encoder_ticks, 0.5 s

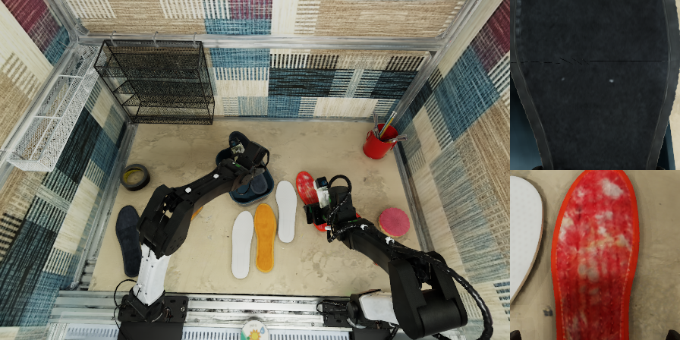R joints 15 84 32 3 -2 -4, 335 -213 46, 61 20 -77, 31 -95 1, 86. L joints -36 125 93 -24 -17 -57, 469 28 71, 60 -8 -80, 33 -88 33, 64. Camera -19 -8 910, 49 2 -87, 2 -100 -1
2213,3003,2408,2085,2020,2004,86,1639,3465,3108,1772,1856,1402,64

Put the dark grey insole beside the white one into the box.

2221,3082,2382,2182,2029,2021,86,1639,3471,3081,1793,1857,1408,60
